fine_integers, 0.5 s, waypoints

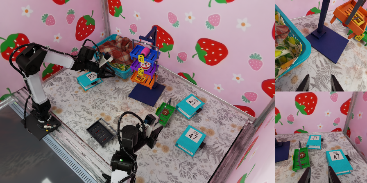R 252 -274 228, 98 -9 -17, -10 -100 0, 29. L 419 181 125, 59 -66 -47, -66 -73 19, 35. Camera -173 -534 1025, 49 43 -76, 65 -76 -1
25212,-27351,22774,23545,-1113,19816,2922,41935,18063,12495,22098,-7075,12069,3501

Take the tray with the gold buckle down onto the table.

25211,-27342,22780,23553,-1107,19809,3008,45327,13567,18627,16620,-11599,12632,3524
